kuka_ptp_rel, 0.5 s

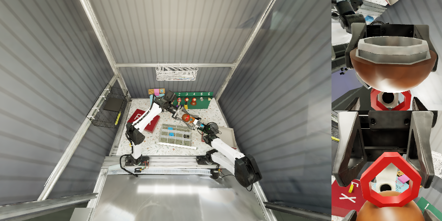R joints 18 54 18 54 -41 -18, 241 -109 293, 48 85 24, 70 -53 48, 67. L joints -42 109 119 -64 62 -100, 219 -91 337, -38 -84 -39, 71 -54 45, 56. Camera -147 49 897, 61 1 -79, -1 -100 -2

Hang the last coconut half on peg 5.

R: PTP_REL {A1 -10.16, A2 -3.78, A3 -3.07, A4 -2.34, A5 -3.54, A6 4.22}
R: GRIP(25.6)
L: PTP_REL {A1 2.06, A2 3.27, A3 12.77, A4 -17.60, A5 -0.89, A6 19.74}
L: GRIP(56.5)
